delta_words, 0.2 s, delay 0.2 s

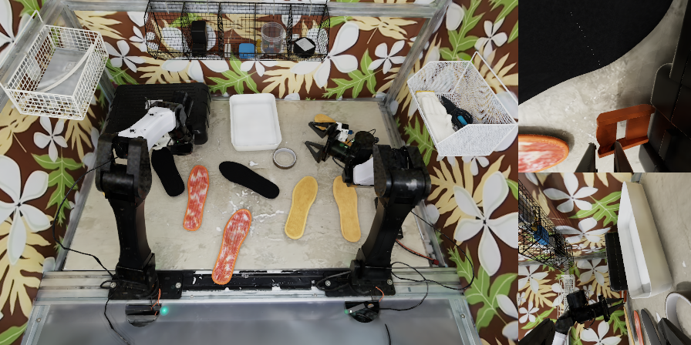R 192 752 610, -77 7 64, 0 99 -11, 84. L -234 819 586, 0 98 19, -5 -19 98, 14. Camera 871, 2 85 52, 100 -2 0

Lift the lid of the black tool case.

R tipaway 0 open 1 L left 32 up 55 away 4 tipaway 0 open 20
